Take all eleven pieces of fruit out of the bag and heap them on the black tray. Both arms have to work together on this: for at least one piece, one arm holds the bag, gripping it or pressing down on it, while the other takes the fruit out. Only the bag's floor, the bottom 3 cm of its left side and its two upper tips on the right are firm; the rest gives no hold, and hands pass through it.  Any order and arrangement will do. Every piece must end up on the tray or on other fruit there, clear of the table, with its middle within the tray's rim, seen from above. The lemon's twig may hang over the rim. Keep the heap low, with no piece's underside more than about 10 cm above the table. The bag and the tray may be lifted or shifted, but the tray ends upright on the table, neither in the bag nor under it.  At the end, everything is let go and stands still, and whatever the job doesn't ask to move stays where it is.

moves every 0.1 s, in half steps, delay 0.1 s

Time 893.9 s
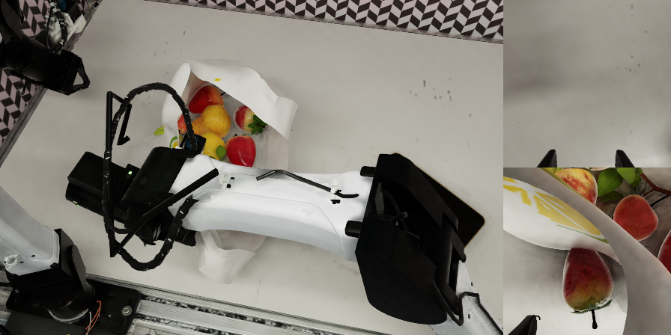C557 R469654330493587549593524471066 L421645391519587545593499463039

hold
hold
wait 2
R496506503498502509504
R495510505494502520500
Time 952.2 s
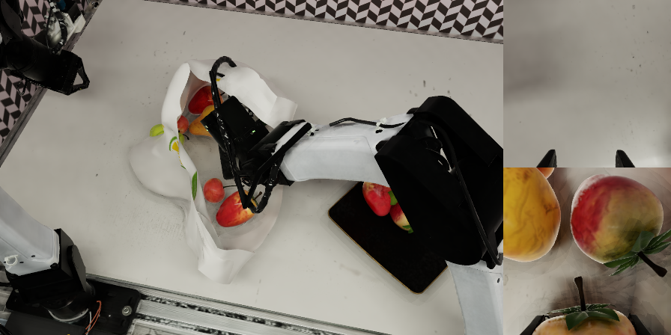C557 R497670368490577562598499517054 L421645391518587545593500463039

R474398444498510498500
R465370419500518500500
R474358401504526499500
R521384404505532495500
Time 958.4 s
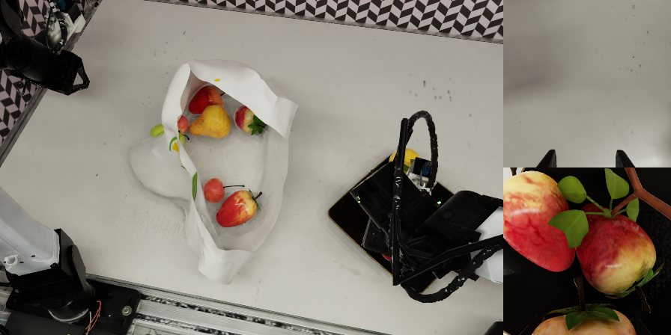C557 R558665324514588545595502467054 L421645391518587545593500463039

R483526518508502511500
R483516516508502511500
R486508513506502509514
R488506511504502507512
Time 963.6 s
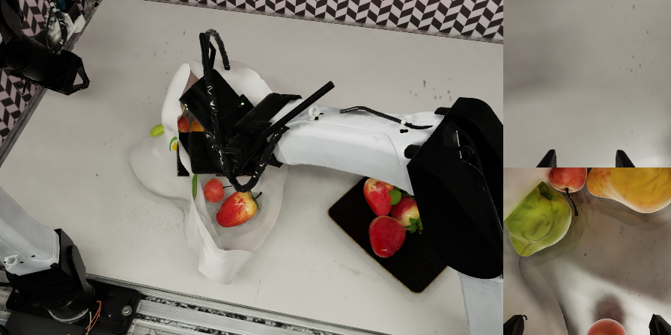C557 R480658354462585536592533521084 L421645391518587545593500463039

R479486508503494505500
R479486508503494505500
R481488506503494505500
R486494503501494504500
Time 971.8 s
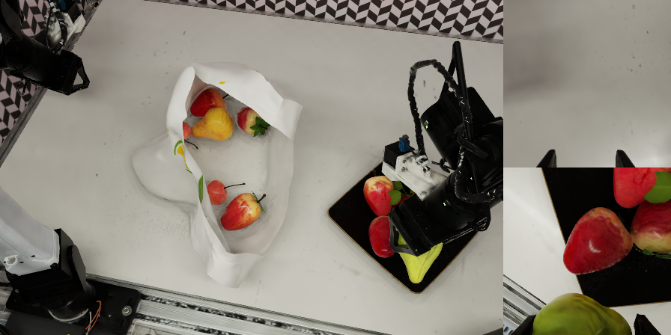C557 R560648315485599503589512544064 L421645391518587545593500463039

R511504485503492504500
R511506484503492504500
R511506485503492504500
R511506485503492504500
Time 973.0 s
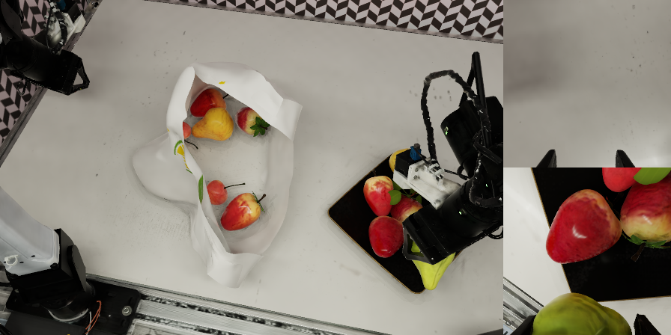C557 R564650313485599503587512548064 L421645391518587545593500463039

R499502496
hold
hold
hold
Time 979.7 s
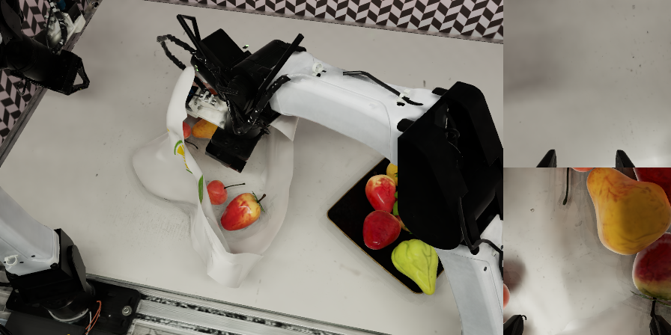C557 R494656364485594530545480587085 L421645391518587545593500463039

R493494516499500506500
R495496513
R499500506
hold
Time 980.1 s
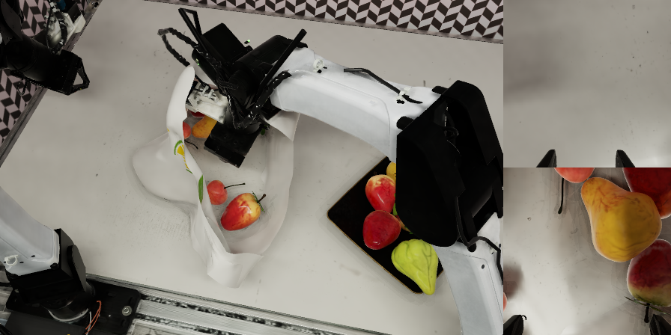C557 R493655366483594530546481587085 L421645391518587545593500463039

hold
hold
hold
hold
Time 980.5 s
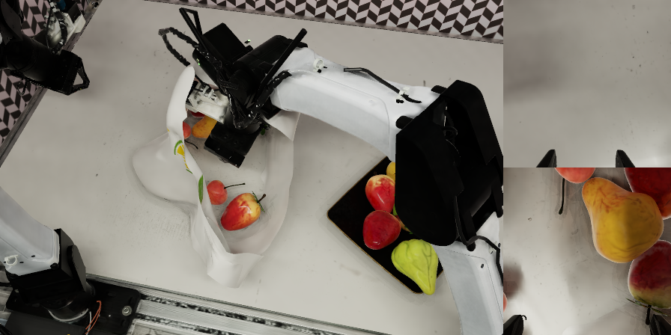C557 R493656366482594529546481587085 L421645391518587545593500463039

R489498525506500501500
R479498547513500502500
R470516565511500504506
R472534573509500504506
R480538563505502503500
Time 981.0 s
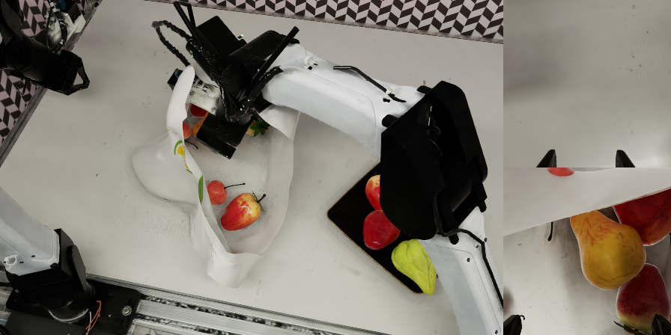C557 R488656373480592533546479586089 L421645391518587545593500463039

R483552548
R482556534
R480548524
R484542520
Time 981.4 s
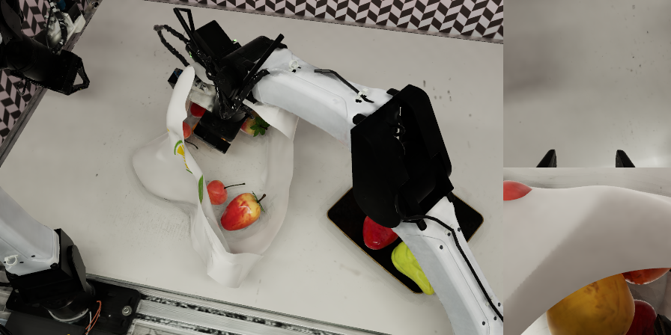C557 R486665381480592534547479586090 L421645391518587545593500463039

R488520513501498504495
R491504508503498504495
R495498505503500504490
R497498505502500502490
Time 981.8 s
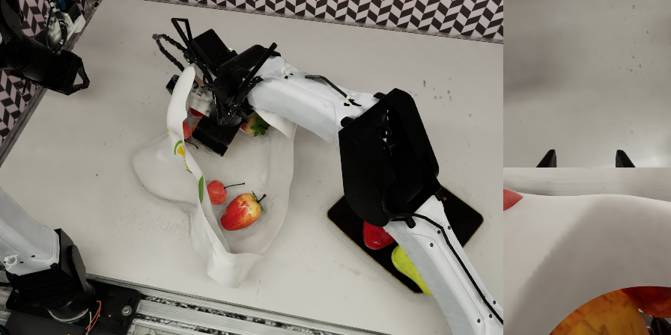C557 R484670382479592534546479586084 L421645391518587545593500463039

R498500502500500502490
R500500502500500500490
R500500502500500500490
R500500502500500500490
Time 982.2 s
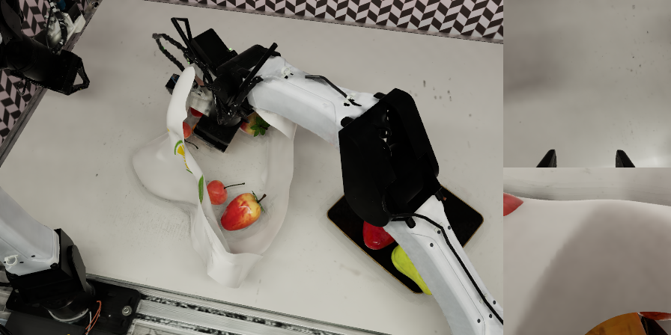C557 R484669383478592534546479586069 L421645391518587545593500463039

R500500502500500500490
R500500500500500500490
R500502500500500500490
R500502500500500500490
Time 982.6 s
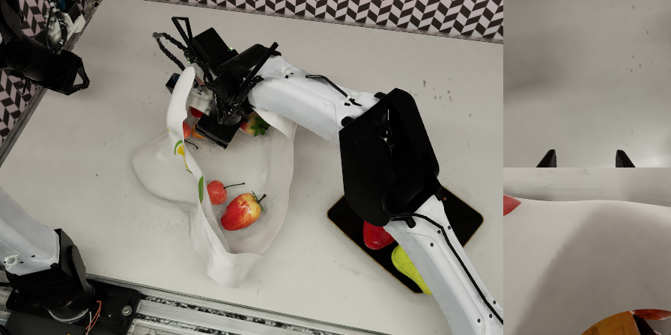C557 R484669383478591534547479586059 L421645391518587545593500463039

R500502498500500500490
R500502498500500500490
R500502498500500500495
R500502498500500500495
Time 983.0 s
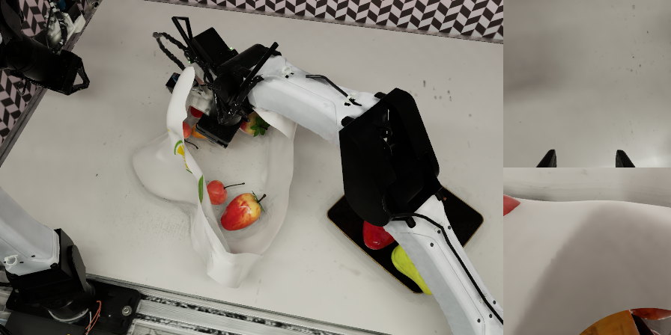C557 R484669383478591534547479586056 L421645391518587545593500463039

R502480489500500500495
R506456480500500500505
R508438458
R512420438
R512408428
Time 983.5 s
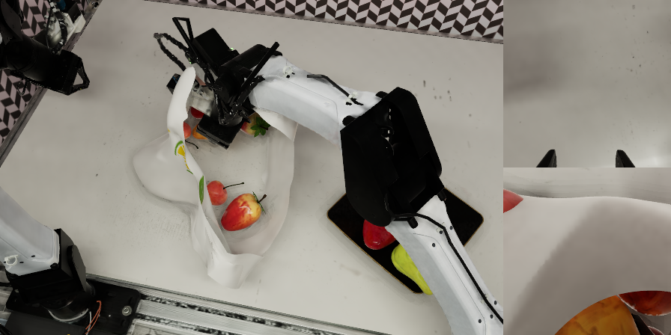C557 R485669381479592533546479586056 L421645391518587545593500463039

R501398422505504503500
R498398421505506503500
R506408417504508501500
R510428439504508499500
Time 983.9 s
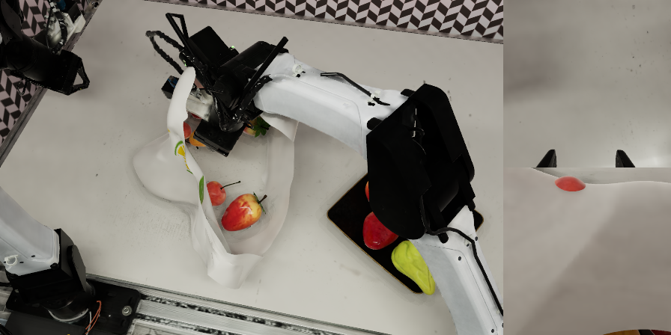C557 R485658370478592532546481587056 L421645391518587545593500463039

R518432437502510500500
R522432434504510499500
R527426419502512498500
R520430435504510499500
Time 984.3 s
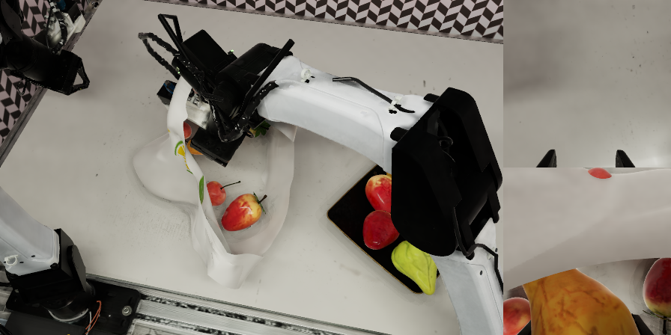C557 R486652361480592532548481586056 L421645391518587545593500463039

R526426438504510501500
R544434436504512499500
R559436429502514498500
R547442442504512499500
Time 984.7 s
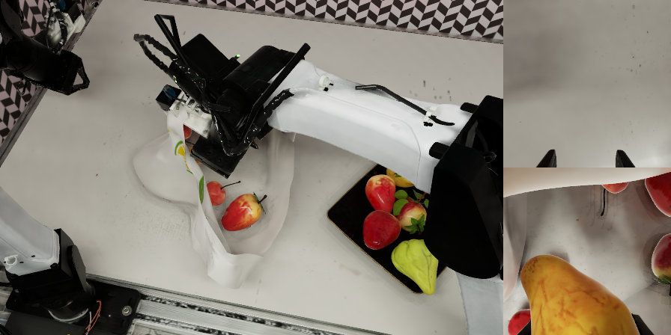C557 R489645351481593533550481584056 L421645391518587545593500463039

R551440447504510501500
R561444447504512499500
R576448440502512498500
R562452451504510499500
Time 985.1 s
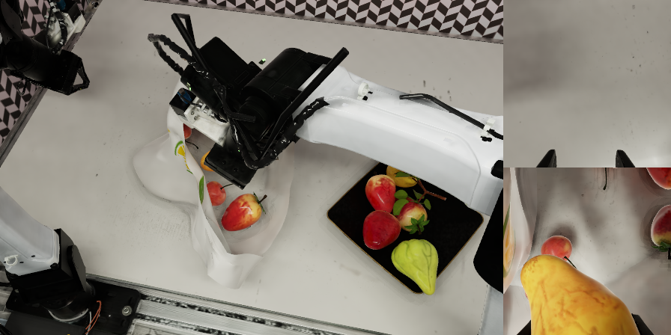C557 R496639344482593533553481583056 L421645391518587545593500463039

R566452452502510500500
R573458455502512500500
R585462448499512496500
R573464459502512498500
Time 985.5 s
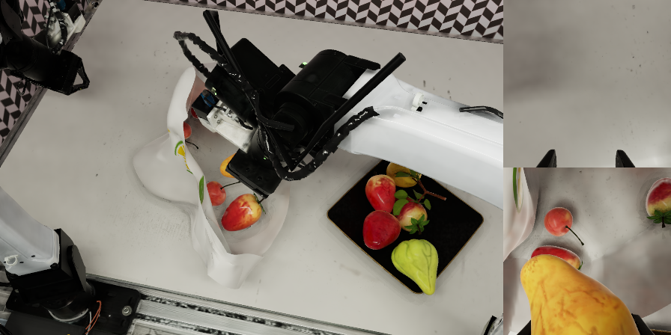C557 R504634337482593533556482581056 L421645391518587545593500463039

R576462464500512498500
R585468467500512498500
R600472460495514497500
R585476467498512498500
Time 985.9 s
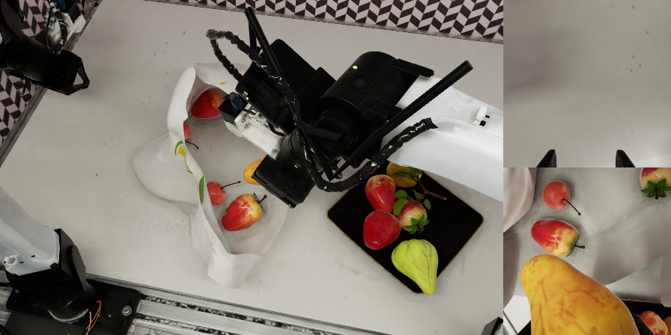C557 R514630332483593533559482579056 L421645391518587545593500463039

R583474467496510499500
R585480465494510499500
R598484462491510498500
R580486463493506497500
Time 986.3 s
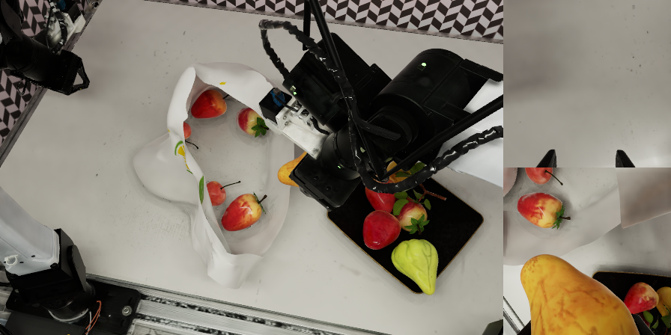C557 R525627329485593533564484575056 L421645391518587545593500463039

R578486462491504498500
R582492461489502498500
R598496460487504498500
R580494461491502498500
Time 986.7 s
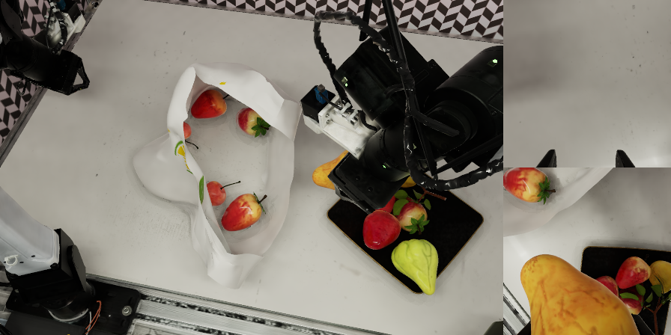C557 R537625326486594530568487572056 L421645391518587545593500463039

R576496460492500500500 L511504492
R578506464487500498500 L523508483
R593514463485502499500 L532512477
R573508465487498498500 L527504480
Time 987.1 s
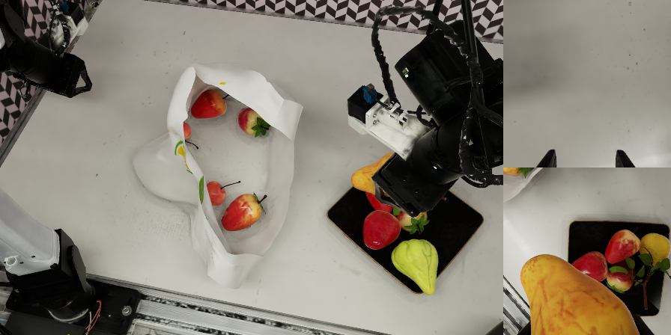C557 R550624324487595528571490569056 L423646390519588544593499462039

R565516467488494500500 L529504482504498499500
R564526473488494500500 L536508476
R577538476486498501500 L547516468
R557528478490496500500 L536508476
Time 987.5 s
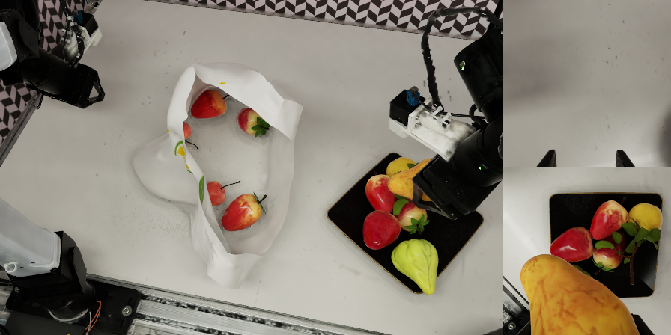C557 R562627323488597523574493566056 L430648385520588543592498460039

R546534485492492502500 L534508479504496499500
R543542491493492504500 L538512478504494499500
R553556498489496504500 L547520468502494502500
R539542500493496504500 L538514476
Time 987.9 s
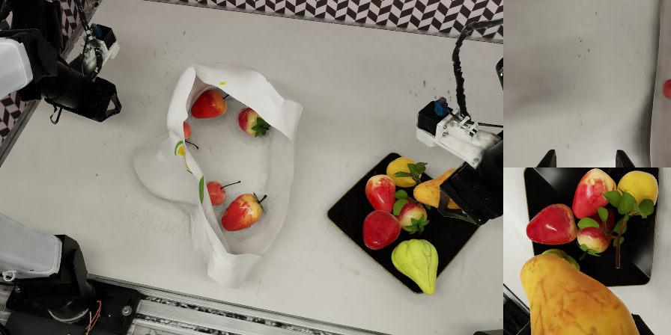C557 R573633323489598518576497565056 L438651380522588543591497459039

R530546508495494503500 L531514482504492501500
R527548511496494503500 L527516484507492503500
R529552511495496503500 L531520482505492503500
R529548511495500503500 L529516484505494503500
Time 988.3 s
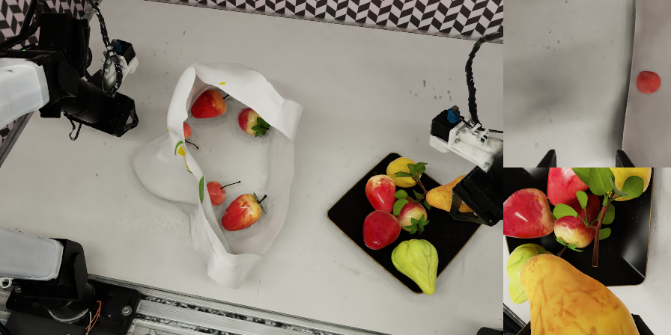C557 R579641326488598513577500564056 L445654375522588542591498458039

R515528505 L513508495506492501500
R511522502 L508506498506490501500
R508520498 L506506499506492501500
R507522496496498503500 L509508496504494501500
